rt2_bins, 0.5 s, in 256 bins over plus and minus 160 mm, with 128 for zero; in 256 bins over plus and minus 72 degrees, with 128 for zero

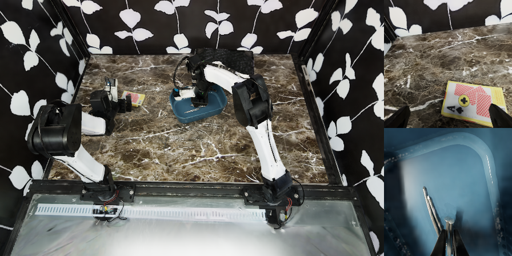R 397 -20 27, 3 20 -98, 100 4 4, 6. L 403 324 81, 92 4 -40, -1 -99 -12, 95. Camera -193 -35 842, 50 3 -87, 3 -100 -2

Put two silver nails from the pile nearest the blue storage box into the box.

0 128 128 128 128 128 128 255 128 128 128 128 128 128 0
